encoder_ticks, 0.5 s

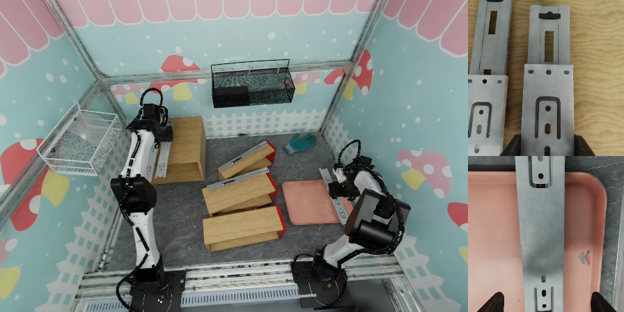R joints -32 93 61 -42 -4 -32, 290 -477 67, 25 -10 -96, -2 -100 10, 69. L joints 0 131 138 -61 0 0, 573 307 209, 59 2 -81, 2 -100 -1, 41. Camera -104 2 863, 63 -2 -77, -6 -100 -3
1687,3103,2739,1566,2003,1687,69,2049,3536,3621,1356,2043,2044,41

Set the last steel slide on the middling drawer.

1686,3097,2738,1565,2005,1690,69,2049,3526,3610,1359,2045,2046,0
